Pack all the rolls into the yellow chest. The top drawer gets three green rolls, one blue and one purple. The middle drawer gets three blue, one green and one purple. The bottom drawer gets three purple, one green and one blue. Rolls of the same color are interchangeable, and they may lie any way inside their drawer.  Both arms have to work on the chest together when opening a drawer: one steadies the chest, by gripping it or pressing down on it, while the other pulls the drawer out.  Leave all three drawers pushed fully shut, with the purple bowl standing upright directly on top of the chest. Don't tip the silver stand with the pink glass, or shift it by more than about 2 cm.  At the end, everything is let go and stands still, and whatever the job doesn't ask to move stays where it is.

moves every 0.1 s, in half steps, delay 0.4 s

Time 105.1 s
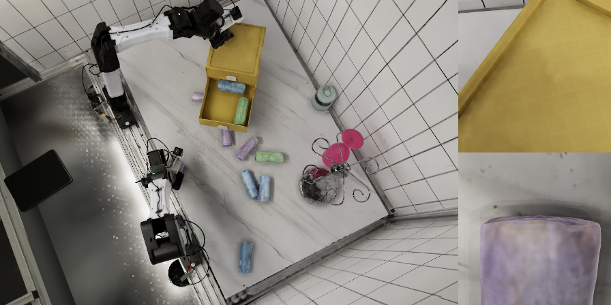C576 R447841309509597522594499467029 L503791428564572527539501408000

R503496495 L493518496496500507500
R500494504 L493518496496500507500
R500492509 L493518496498500508500
R499492511 L493518496496500507500
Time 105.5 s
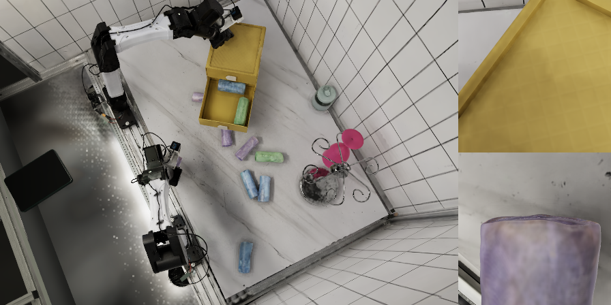C576 R447832310508597524594500467029 L503791428564572527539501408000

R499494511 L493518496496500507500
R499496506 L493518496496500507500
L493518496496500507500
L493518496496500507500
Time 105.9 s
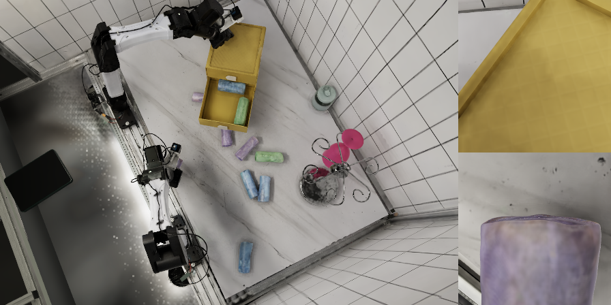C576 R447832309509597522594499467029 L503791428564572527539501408000

L493518496496500507500
L493518496496500507500
L493518496496500507500
L493518496496500507500
R531464532503496508490 L493518496496500507500
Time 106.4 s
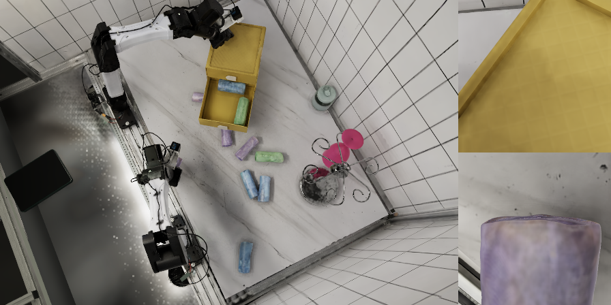C576 R447831310509597522595499468029 L503791428564572527539501408000

R560426562505494516490 L493518496496500507500
R582400589508490524490 L493518496496500507500
R579398592508482529490 L494518495496500507500
R569416589502474530490 L494518495496500507500
R563428588502472532490 L493518496496500507500
R557440599509470531490 L493518496496500507500
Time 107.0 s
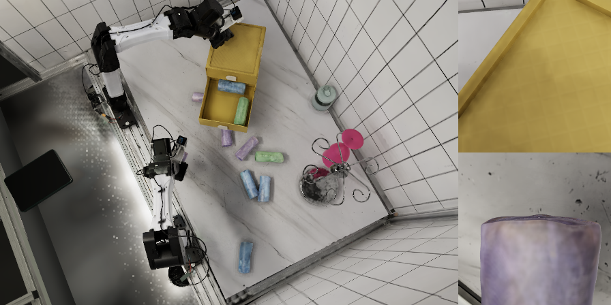C576 R455824317507596525594503465029 L503791428564572527539501408000

R555446604519470530490 L493518496496500507500
R552456614524472528490 L493518496496500507500
R553462626527474527490 L493518496496500507500
R552470635529476526490 L493518496498500508500
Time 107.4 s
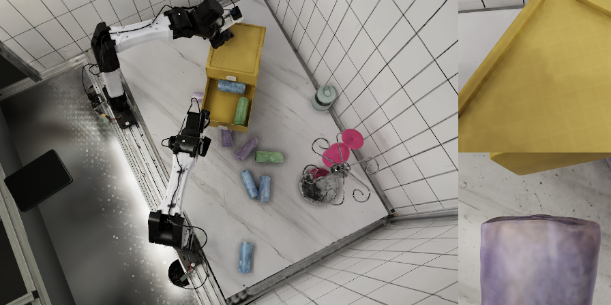C576 R472808337496595532594514469029 L503791428564572527539501408000

R552478636530478529490 L493518496496500507500
R514530588506482528490 L493518496496500507500
R476576542485486526490 L493518496496500507500
R443616498464490527490 L493518496496500507500
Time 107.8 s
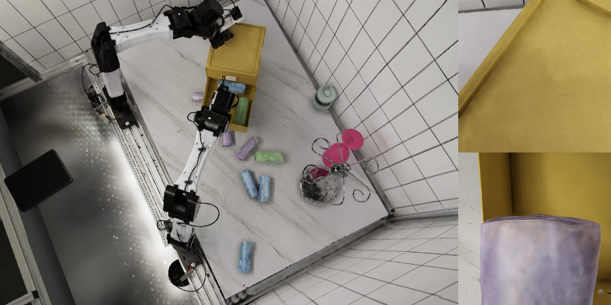C576 R486800358485589542594526480029 L503791428564572527539501408000

R432626488460492525490 L493518496496500507500
R438598493473494518490 L493518496496500507500
R454572494485498512490 L493518496496500507500
R473542495493502510490 L493518496496500507500
